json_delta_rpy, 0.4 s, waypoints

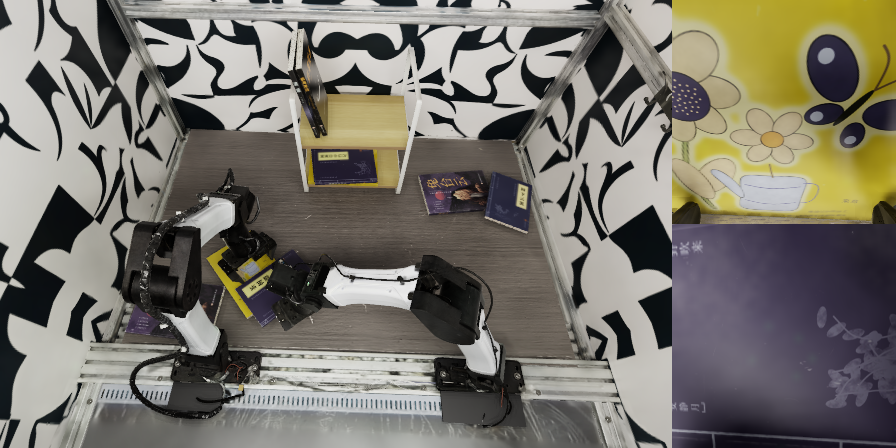R 139 131 20, 10 27 -96, 62 -77 -15, 78. L 245 248 26, -16 -17 -97, 73 -69 0, 90. Camera -125 38 904, 50 0 -86, 3 -100 2

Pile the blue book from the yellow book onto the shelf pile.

{"right": {"position": {"x": 29.1, "y": 17.4, "z": 43.1}, "rotation": {"roll": 24.9, "pitch": -0.5, "yaw": 5.8}, "grip": 0.96}, "left": {"position": {"x": -25.7, "y": -10.2, "z": -11.2}, "rotation": {"roll": -1.5, "pitch": 6.3, "yaw": 0.0}}}
